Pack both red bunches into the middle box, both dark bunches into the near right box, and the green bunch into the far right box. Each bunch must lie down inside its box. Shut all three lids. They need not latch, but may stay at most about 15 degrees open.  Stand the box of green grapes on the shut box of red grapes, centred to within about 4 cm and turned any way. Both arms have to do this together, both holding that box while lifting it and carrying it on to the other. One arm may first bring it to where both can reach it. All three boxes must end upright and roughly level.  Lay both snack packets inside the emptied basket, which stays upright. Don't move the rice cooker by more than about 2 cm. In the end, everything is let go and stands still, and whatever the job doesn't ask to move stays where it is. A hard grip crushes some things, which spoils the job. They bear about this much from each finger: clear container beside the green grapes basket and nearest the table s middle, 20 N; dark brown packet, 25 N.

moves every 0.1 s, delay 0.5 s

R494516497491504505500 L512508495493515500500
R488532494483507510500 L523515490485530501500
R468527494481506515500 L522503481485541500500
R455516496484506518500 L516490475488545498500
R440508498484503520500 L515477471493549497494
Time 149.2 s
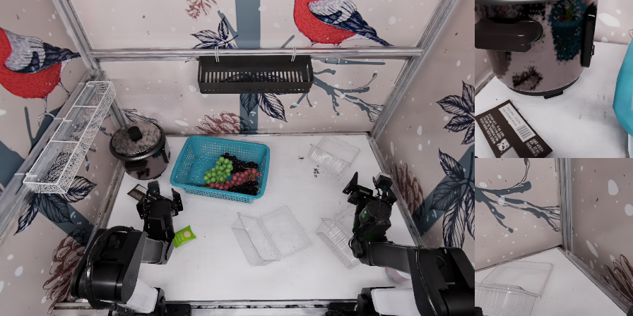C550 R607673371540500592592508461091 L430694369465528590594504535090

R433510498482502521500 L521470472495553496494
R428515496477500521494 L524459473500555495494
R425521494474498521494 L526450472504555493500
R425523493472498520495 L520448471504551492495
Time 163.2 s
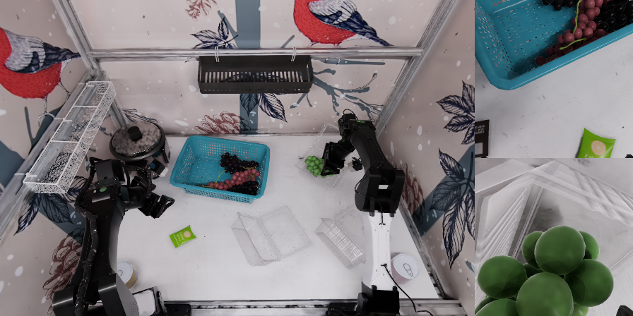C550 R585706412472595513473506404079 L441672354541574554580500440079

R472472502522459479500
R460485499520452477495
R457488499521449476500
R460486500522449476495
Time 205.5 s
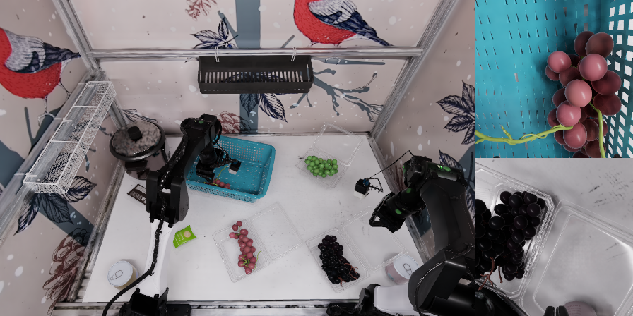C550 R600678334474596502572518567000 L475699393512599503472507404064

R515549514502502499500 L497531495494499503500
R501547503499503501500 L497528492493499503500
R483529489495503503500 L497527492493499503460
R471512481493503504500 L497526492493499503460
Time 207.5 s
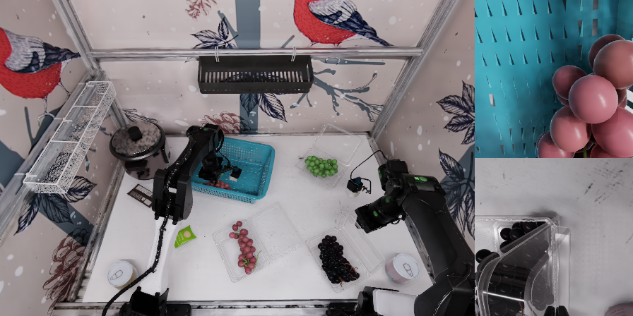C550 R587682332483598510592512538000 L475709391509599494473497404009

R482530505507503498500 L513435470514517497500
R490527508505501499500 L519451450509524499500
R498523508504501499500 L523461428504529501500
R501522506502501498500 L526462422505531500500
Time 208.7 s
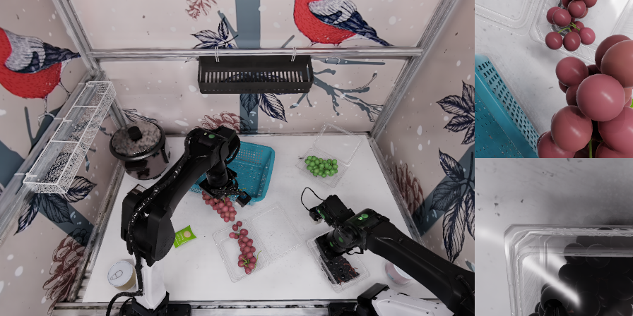C550 R566702322491599513591503541000 L486678352510599496432504427009

R518448517500494498500 L505492488506506494500
R524451528501496499500 L504487498506502493500
R524466528501500498500 L504483503506501493500
R519475528503502499500 L504482504506501493500
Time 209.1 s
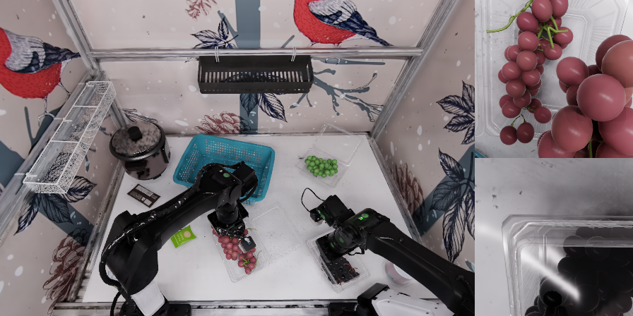C550 R568701320494599509591502542000 L492687329507599492415502447009

R510488516 L503482503506501493500
R505494509 L503482503506501493500
R501498504 L503484502505501494500
R500498504 L502489501503501496500
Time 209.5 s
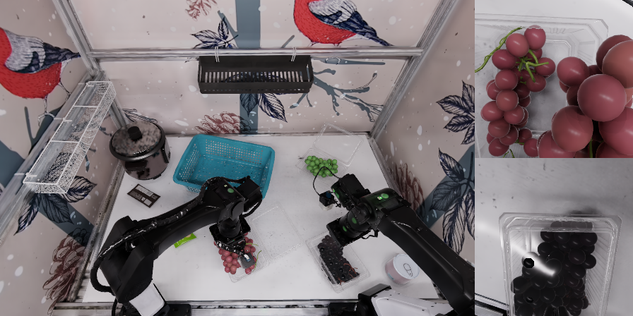C550 R573684327493599511591502541000 L493691323505599491412501452009

R500498505 L502495501
R500498505 L502498501
R501499505 L502499501
R501499504 L502499501
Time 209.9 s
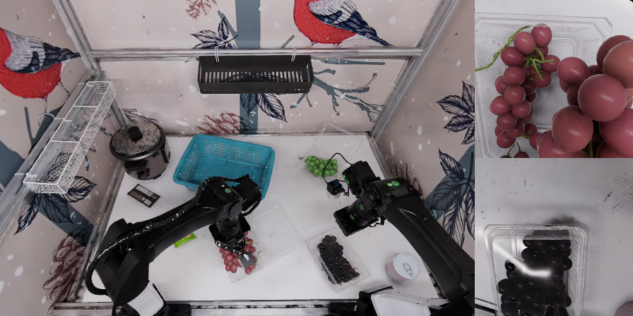C550 R576680331493599512592501540000 L493688323509599495412505452009

R501499503 L502499501
R501499502 L502499501
L502499500
hold
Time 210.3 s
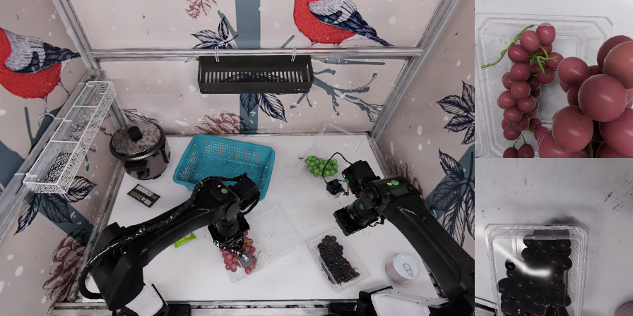C550 R576680332493599512591501541000 L493687323511599496412508453009

hold
hold
L503501497494491498500
L505502494489482497500
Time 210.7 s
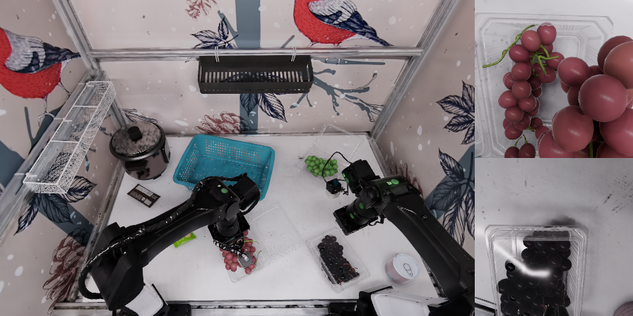C550 R576680332493599512591501541000 L494686323511599497412508453009

L508505499487477495500
L508508506487474495500
L506521511491480496500
L506530513496487496500
L503541508498493498500
L500549504498497501500
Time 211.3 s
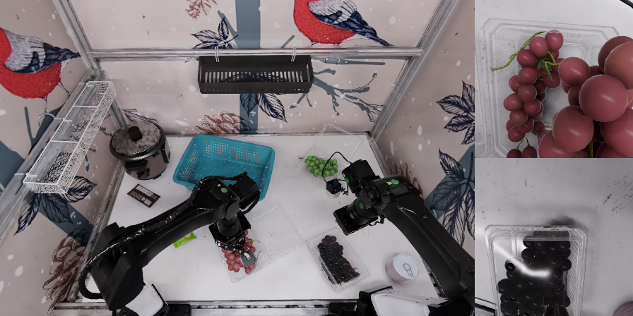C550 R576680332493599512591501541000 L495686323515599494415509447009

L499546502498498502500
L499540502499498501500
L499533501499498501500
L499531501
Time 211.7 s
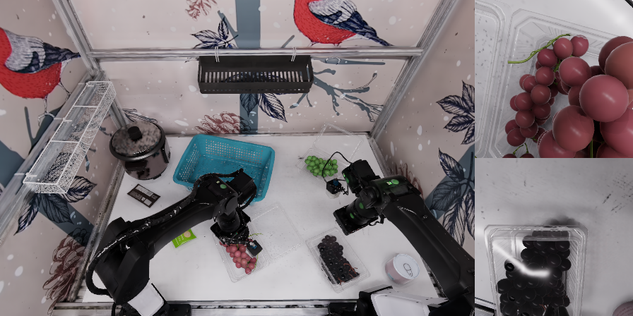C550 R576680332494599512591501541000 L497690325521597490426509434009

L498531500498497502500
L495531497497498503500
L492525496497498505540
L490520494496498506540
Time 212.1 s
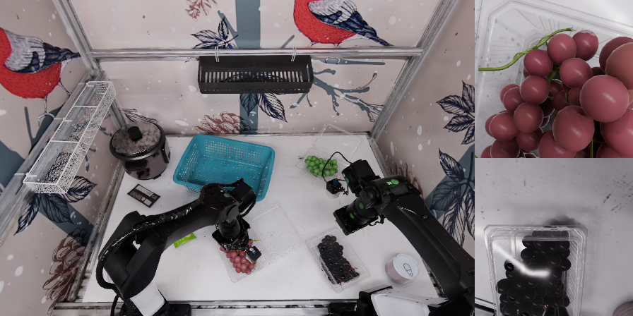C550 R576680332494599512591501541000 L497702325520597489426508433009

L489518494497498506530
L487518495497498507508
L484517492496498509500
L481517490495498510500
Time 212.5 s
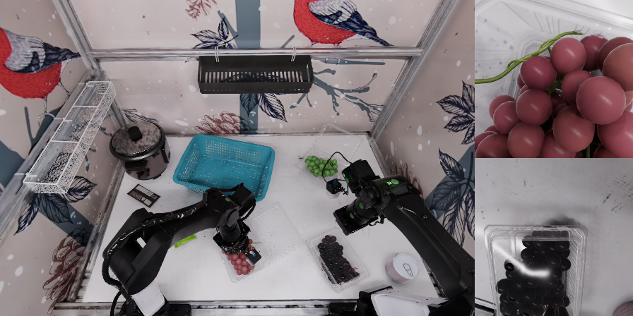C550 R576680332494599512591501541000 L497707325521597488426507433016

L478508489494498511512
L476500487493499512512
L473489487493499512521
L472482487493499512515
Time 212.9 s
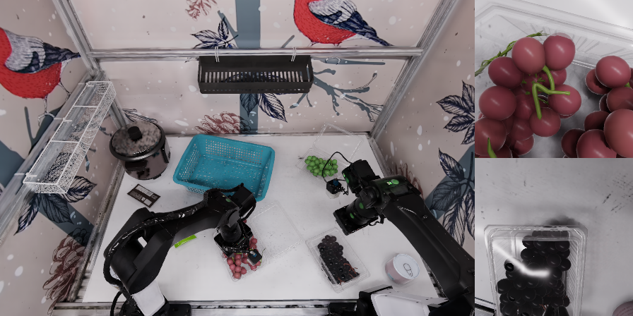C550 R576680332494599512591501541000 L498708325523597487426508433052

L474467490495498511511
L480451494497498508500
L490452501501499503500
L496461506504499500500
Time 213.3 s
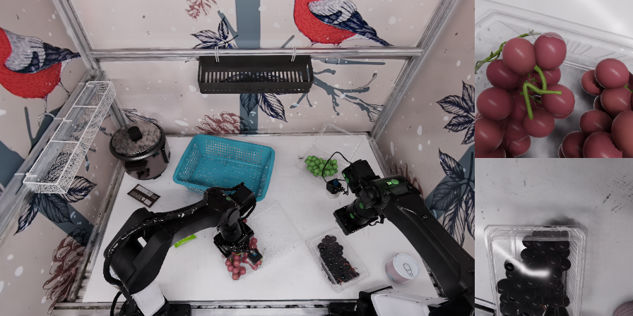C550 R576680332494599512591501541000 L498706324521596484426505433065

L493482502
L491495500500499504500
L489501498499499504500
L490501499500499504500
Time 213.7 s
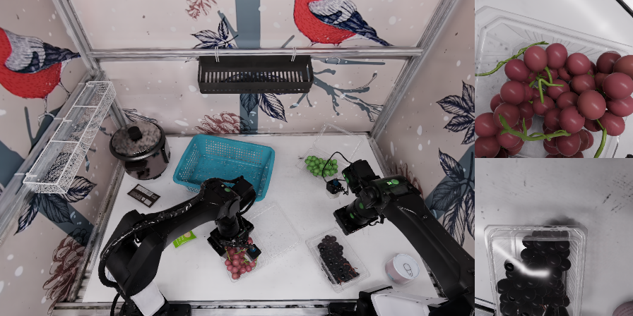C550 R576680332494599512591501541000 L495695324517597483427501432080

L491501500500499503500
L492501500500499503500
L493501500
L494500500
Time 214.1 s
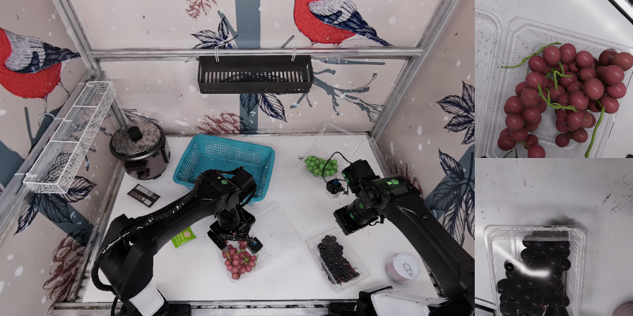C550 R576680332494599512591501541000 L496688325519597485427504432080

L496500499
L498500499
hold
hold
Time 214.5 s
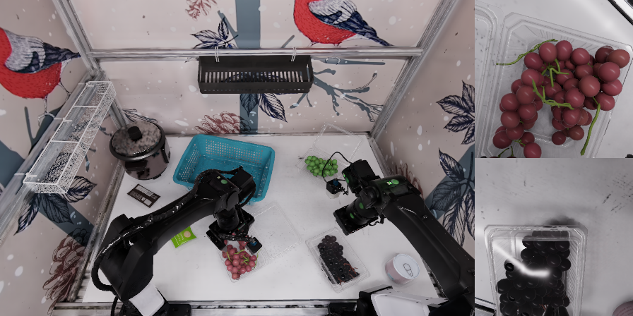C550 R576680332494599512591501541000 L495688325518597485427503432080

L500502499
hold
L500502499
hold
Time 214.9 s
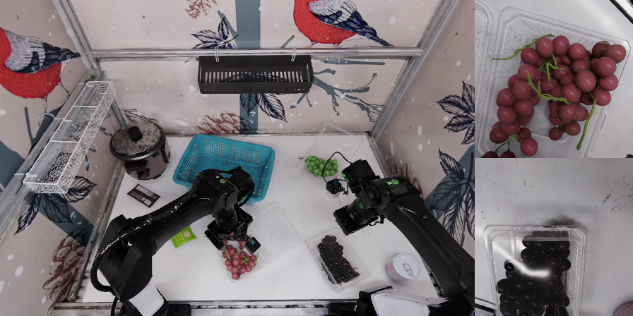C550 R576680332494599512591501541000 L494687325517598486427502431080

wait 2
L501503498505498503487
L500505496509497506487
L501506489511497508478
L503504484512498507484
L503504482512499507476
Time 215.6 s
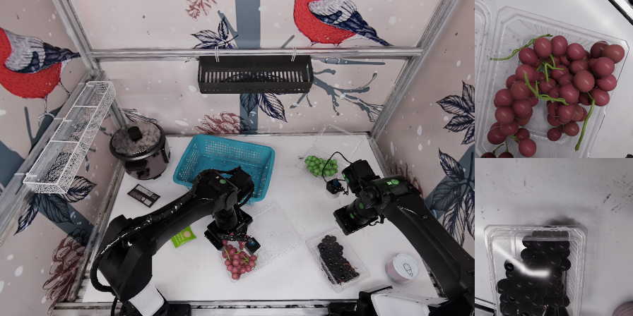C550 R576680332494599512591501541000 L494688325516598485427502431080

L502505482511498507484
L503505482511498507477
L504505482511498506485
L507506483511500504479
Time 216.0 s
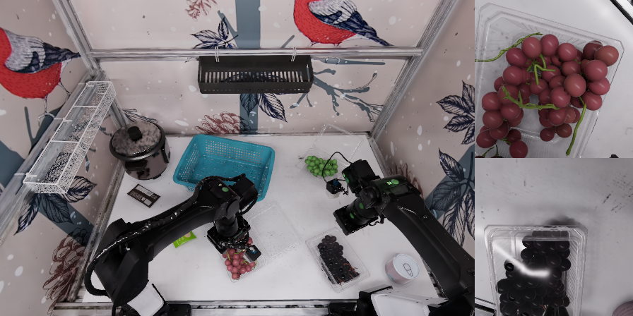C550 R576680332494599512591501541000 L493690321510599491427501432057

L510507484511501502486
L511513490508502500492
L511519495504502498500
L509519502502501498500
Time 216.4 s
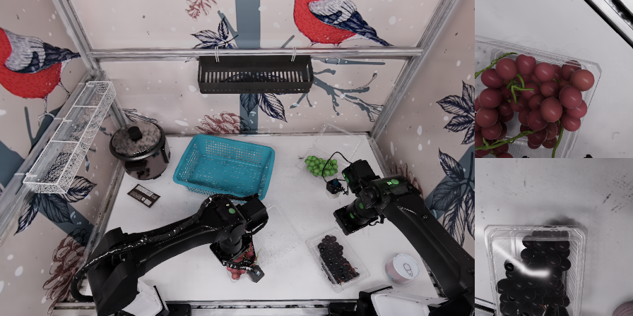C550 R576680332494599512591501541000 L494691313502600499424501435026

L508518507502501498500
L508517510
L506518512
L504517513501500501500
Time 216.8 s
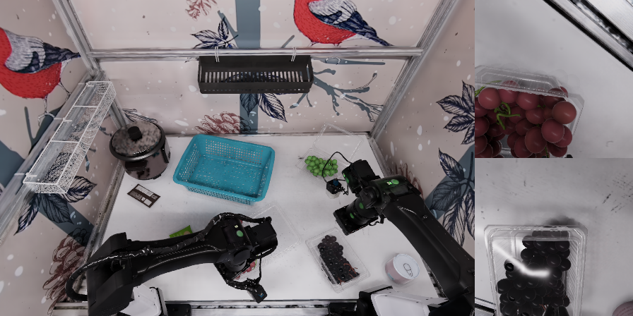C550 R576680332494599512591501541000 L495695306498600506420502439007

L503516512500499501500
R498500501 L496512506499499504500
R497500501500501502500 L490509500498498506500
R483497501502497506500 L488495496497498507500
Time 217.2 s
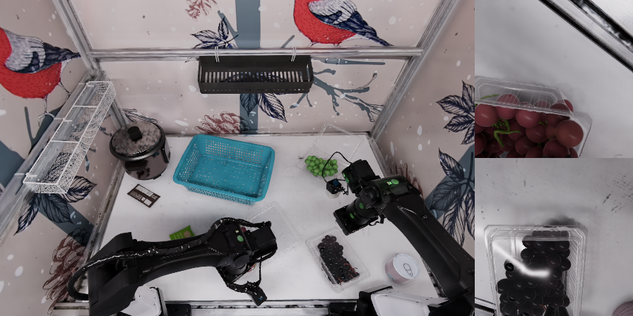C550 R576680332494599512591501541000 L496700306499600507420504440006

R470494501504493509500 L486483493496497508500
R447488497506484514500 L487470496496493504500
R430482494508478517500 L492461500497488498500
R420477492510473520500 L487466510498478490512
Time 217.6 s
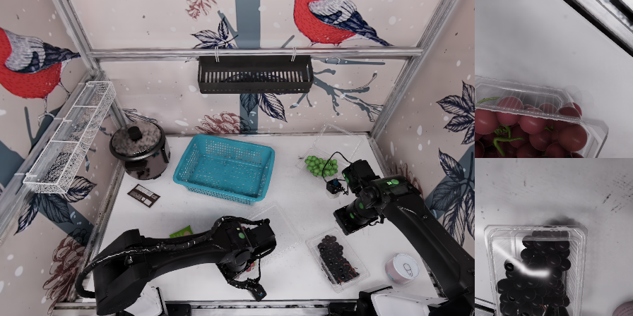C550 R576680332494599512591501541000 L496703309499600507420503440006

R416473492512472521500 L482475518498470485512
R417473490512471521500 L470485522497464485518
R416473489511470521500 L462492522495462486512
R422476490509472519500 L460494522495462486517
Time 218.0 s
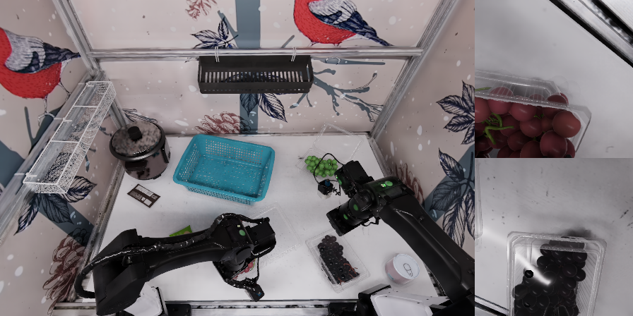C550 R568679332487598514586504551000 L493698308494600504422498438006

R427479491508474517500 L461493523495462485512
R447486492505481512500 L462492524496462484517
R463490493503487507500 L463492525496461484512
R479493496501493505500 L462492526496461484517
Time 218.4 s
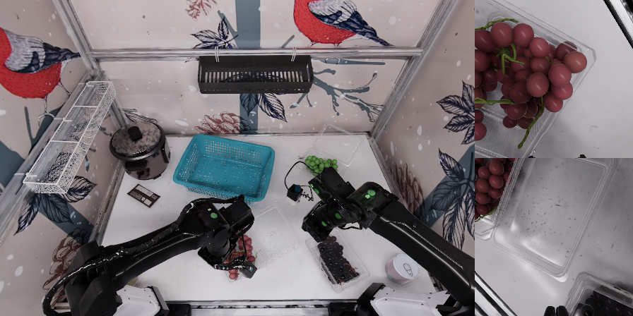C550 R544673327466592516564510576000 L484690314506600504444506417026

R486494498501495504500 L462491527497460484512
R491495499501497504500 L463491527498462485516
R492495498501497503500 L464491528498464485510
R492495498500497503500 L471492524499473490509
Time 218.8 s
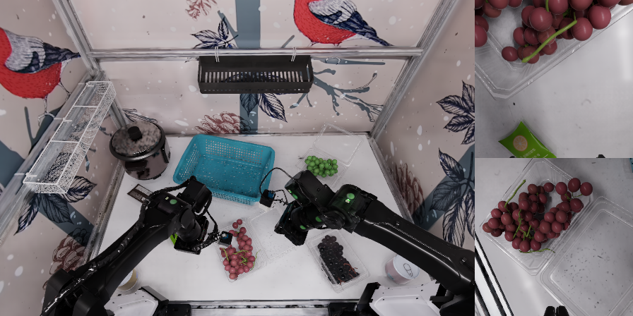C550 R525670324452587512543512589000 L468688323517598506486508401048

R492496498500497503500 L477493521500481494505
R493496499500497503500 L490494515501491496500
R494497499 L497494512502495497500
R496498499 L501495510502498497500
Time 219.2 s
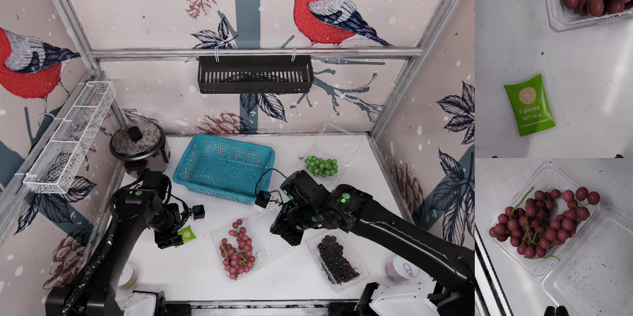C550 R523669324451586511541512591000 L452687330525596513532504405069

R498499500 L502495509502498497500
L502495509502498498500
L502495509502498498500
L501496507
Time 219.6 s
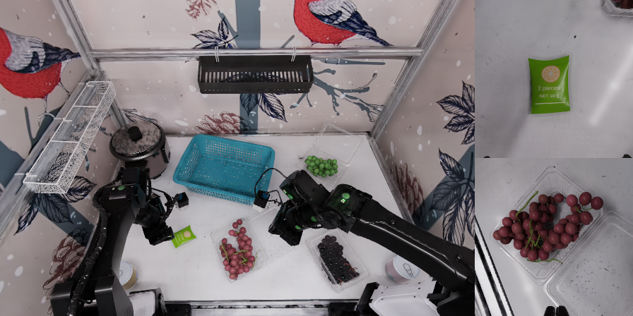C550 R522668323449585510539513591000 L445686334526595516550501413076

L501498505
L501499503
L500500503
L500500502
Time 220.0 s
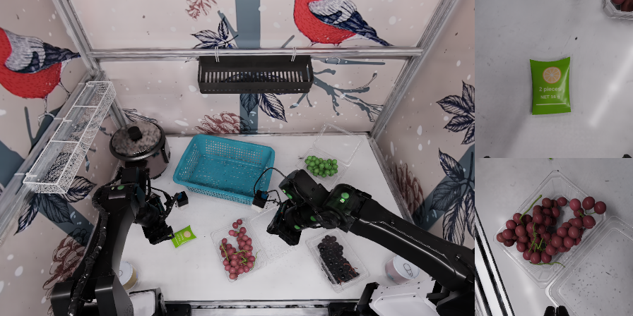C550 R521668323448585509537513592000 L445685334527595516550501414076

hold
hold
hold
hold
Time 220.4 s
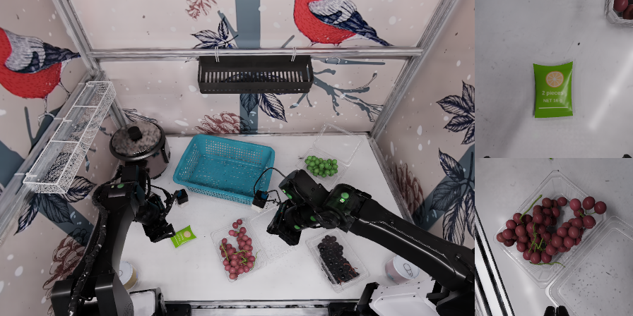C550 R521668323448585509537513592000 L445685335528594517551500414076

L500509511504498501500
L501517522508496501500
L506535524508496501500
L510549520505497500500
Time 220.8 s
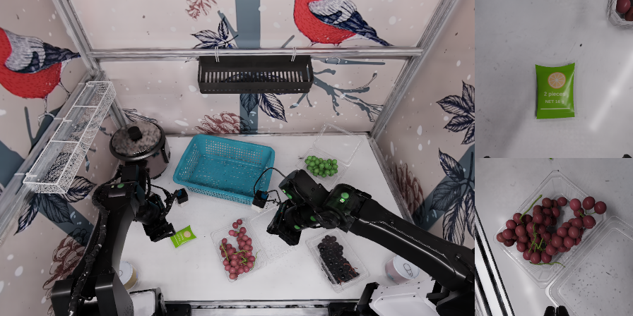C550 R521668323448585509537513592000 L445685336528594518552501414076

L511553513
L509550510502499501500
L506541508503501502500
L503535506502502502500
L500531503502501502500
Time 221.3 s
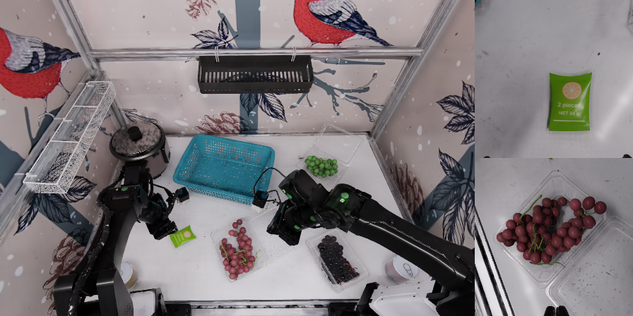C550 R521668323448585509537513592000 L446691340528593524554505416076

L499530501
L500528498501501502500
L500525497500501502500
L500521493498501502500
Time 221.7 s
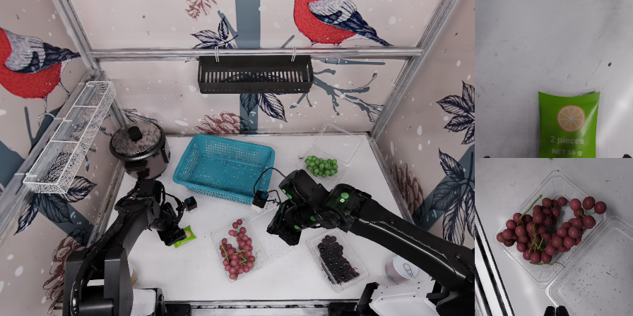C550 R521668323448585509537513592000 L449706342529593522554503416076

L500520489496501502500
L500515489496501502500
L500511490496501502500
L500510490497501502500
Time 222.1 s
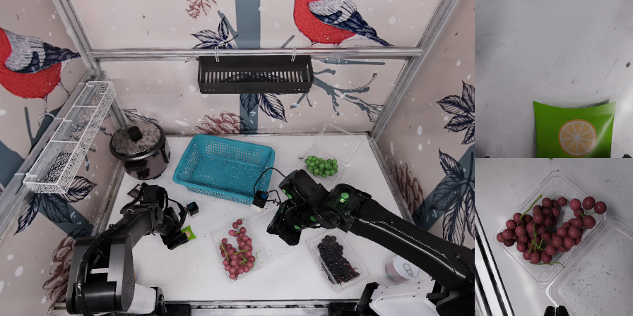C550 R521668323448585509537513592000 L450714342529593522554503416076

L500510490497501502500
L500511490497501502500
L500510490497501502500
L500510490497501502500
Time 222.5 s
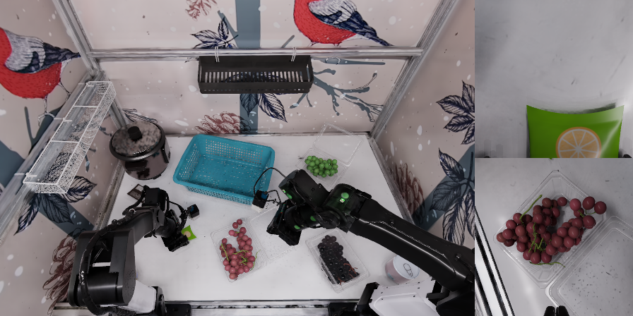C550 R521668323448585509537513592000 L450717341529593521554502416076

L500511490497501502500
L500511490497501502500
L500510490497501502500
L500510490497501502500
L500510490497501502500
L500510490497501502500
L500506487495501502500
L500501483494501502500
L500500487495501502465
L500500492498501502465
L499500496499501502481
L499500496500501502493
L499500496500501502493
L499500496500501502493
L500501491497501502490
L500502485495501502490
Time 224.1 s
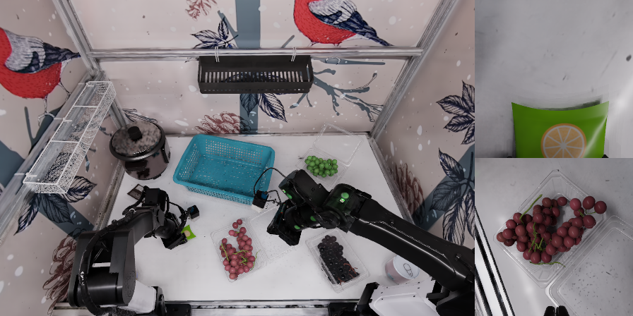C550 R521668323448585509537513592000 L450717340530594519554500416049

R501501499501498499500 L500492481493501502490
R502501497502496499500 L500481478491501502490
R497508504503490495500 L500465480492500502490
R493514511503484491500 L500454485493499501490
R484524524503477485500 L500444490494498502490
R478528533504472482500 L500439492494496502490
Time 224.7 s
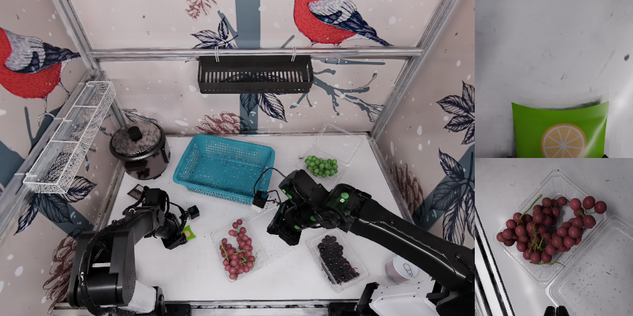C550 R521668323448585509537513592000 L450717339530594518554499416049

R477529537503470481500 L501441505495494502490
R480530536502469480500 L502446515497491503490
R480528536502470480500 L507460540499487503490
R480527536501470480500 L512474561500484502490
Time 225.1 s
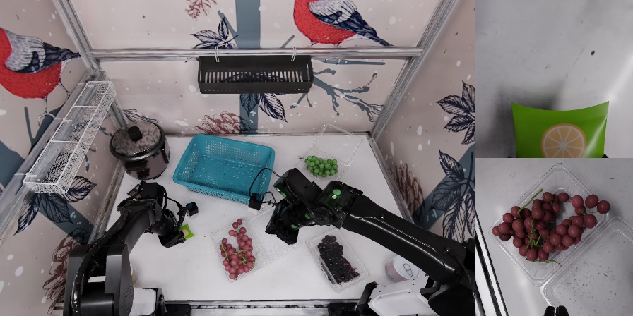C550 R519671325453588505529510595000 L450706337529594515554496416049

R477529535502475485500 L516491572498483502490
R476531533503479489500 L518499575497482502490
R481532522503488495500 L518503574497482503490
R483531516503494500500 L518505572496482503490
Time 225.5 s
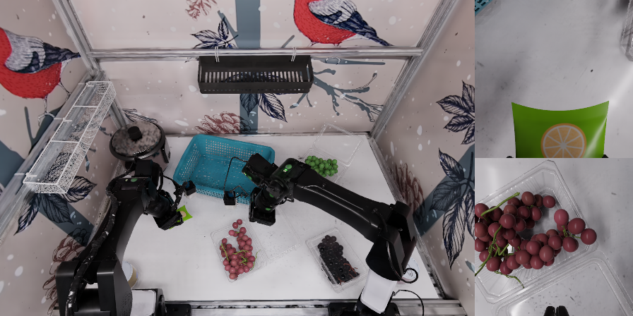C550 R509681339469595496504505600000 L451684345528594520559500419049

R493532506 L517506566496484503490
R496534504500500501500 L516508560496486503490
R500531498499501500500 L513507547499492502490
R501522495500502500500 L512505538501497501490
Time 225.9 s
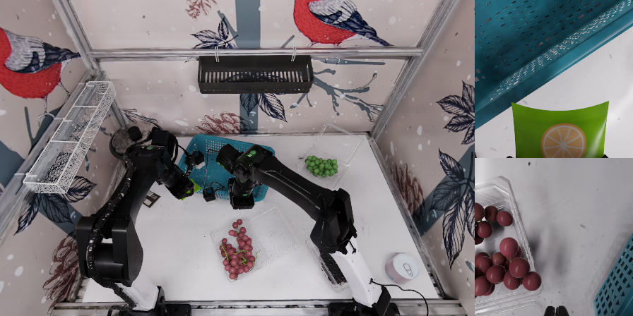C550 R496690354480598496482500598000 L458680368525594522569499428049

R500508489 L506504519
R501496484501502502500 L502504508
R499487480502502504500 L500506499
R497484479503501504500 L500507498
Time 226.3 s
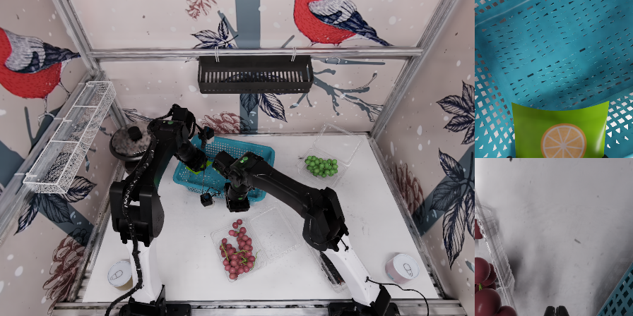C550 R495702356482598496479500598000 L465680393521594526578499437049

R501491477501501501500 L500506499
R505498475498500498500 L501506500
R510490477496500496500 L500506500
R513477479495500495500 L500506501
